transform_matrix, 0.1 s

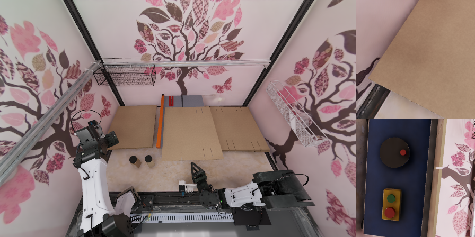R 146 -17 132, 93 36 -12, 9 9 99, 58. L 268 455 247, 67 35 -66, 46 -89 0, 75. Camera -58 63 800, 64 0 -77, -2 -100 -1
right matrix: -0.363 0.088 0.928 0.146 0.930 0.094 0.355 -0.017 -0.056 0.992 -0.116 0.132; gripper: 0.058
left matrix: 0.585 0.464 0.666 0.268 0.304 -0.886 0.350 0.455 0.752 -0.002 -0.659 0.247; gripper: 0.075

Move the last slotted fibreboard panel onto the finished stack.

right matrix: -0.372 0.087 0.924 0.148 0.927 0.094 0.364 -0.015 -0.055 0.992 -0.116 0.134
left matrix: 0.585 0.464 0.666 0.269 0.304 -0.886 0.350 0.455 0.752 -0.002 -0.659 0.247
